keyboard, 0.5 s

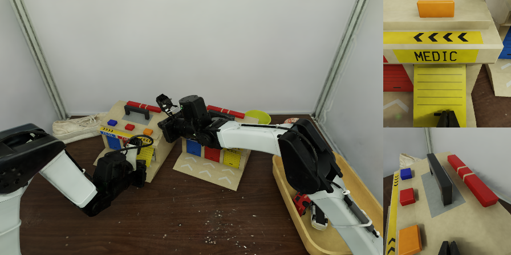R -101 520 662, -71 37 60, 65 0 76, 0. L -162 612 571, 32 36 88, 94 1 -35, 0. Camera 669, 0 63 78, 100 0 0

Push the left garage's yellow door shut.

R> w1 L> d12 f33 w31
